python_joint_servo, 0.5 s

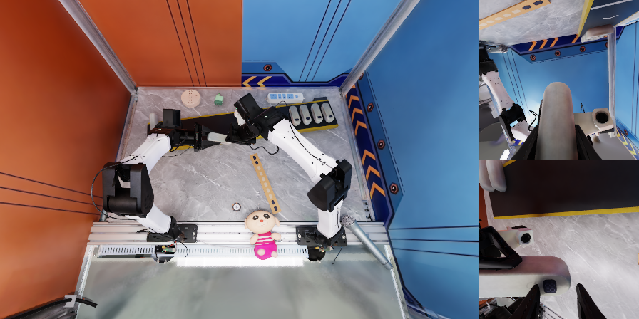R joints 41 121 115 -58 -19 40, 350 66 178, 12 52 -84, 11 -85 -51, 37. L joints -2 103 65 -23 78 -111, 352 126 182, 7 -98 -18, 99 4 16, 34. Camera 5 33 853, 36 0 -93, 2 -100 0
right.servo_j([0.710, 2.107, 2.010, -1.018, -0.335, 0.707])
right.gripper.move(0.037)
left.servo_j([-0.034, 1.789, 1.131, -0.406, 1.366, -1.933])
left.gripper.move(0.034)

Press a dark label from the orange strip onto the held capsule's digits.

right.servo_j([0.694, 2.002, 1.920, -0.963, -0.359, 0.438])
right.gripper.move(0.040)
left.servo_j([-0.037, 1.797, 1.146, -0.448, 1.362, -1.905])
left.gripper.move(0.015)
